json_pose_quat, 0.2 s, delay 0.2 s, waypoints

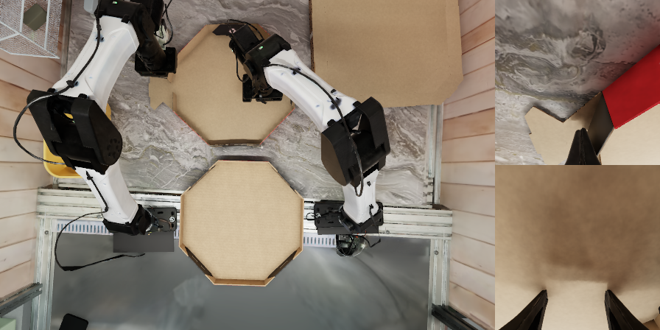R 356 -56 16, -2 0 -100, 0 -100 0, 59. L 423 219 30, -5 2 -100, -4 -100 -2, 0. Camera 139 -13 739, 2 0 -100, -3 -100 0
{"right": {"position": [0.356, -0.056, 0.016], "rotation": [0.002, 1.000, 0.002, -0.010], "gripper": 0.059}, "left": {"position": [0.423, 0.219, 0.030], "rotation": [0.009, -0.999, 0.020, 0.026], "gripper": 0.000}}

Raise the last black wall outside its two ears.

{"right": {"position": [0.356, -0.054, 0.003], "rotation": [0.004, 1.000, -0.001, -0.006], "gripper": 0.060}, "left": {"position": [0.411, 0.203, 0.034], "rotation": [0.005, -1.000, 0.014, 0.003]}}
